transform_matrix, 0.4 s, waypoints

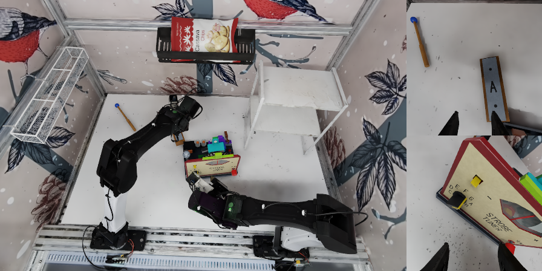R 191 -27 129, 75 21 -62, 58 -66 48, 53. L 453 139 145, 55 33 -77, 28 -94 -21, 34. Camera -108 -19 932, 54 2 -84, 4 -100 0
right matrix: 0.313 0.577 0.754 0.191 0.719 -0.663 0.209 -0.027 0.621 0.477 -0.622 0.129; gripper: 0.053
left matrix: 0.788 0.276 0.550 0.453 0.098 -0.939 0.330 0.139 0.608 -0.206 -0.767 0.145; gripper: 0.034

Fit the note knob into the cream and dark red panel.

right matrix: 0.330 0.371 0.868 0.195 0.691 -0.721 0.045 -0.007 0.643 0.585 -0.494 0.140; gripper: 0.054
left matrix: 0.771 0.337 0.540 0.483 0.204 -0.934 0.293 0.171 0.603 -0.116 -0.789 0.131
